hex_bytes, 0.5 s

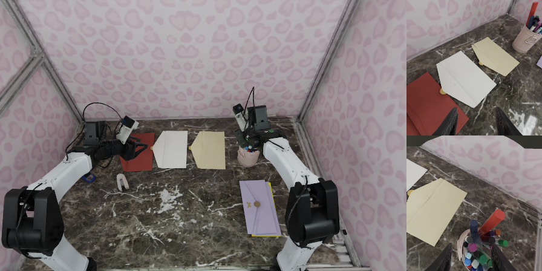R 156 710 593, -13 70 70, 89 -23 40, 49. L -245 724 548, 64 53 55, 72 -15 -68, 46. Camera 917, 0 78 63, 100 0 0

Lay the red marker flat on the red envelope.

7D38AA81A7CE7CB9757387FB7FF8018008008007B4
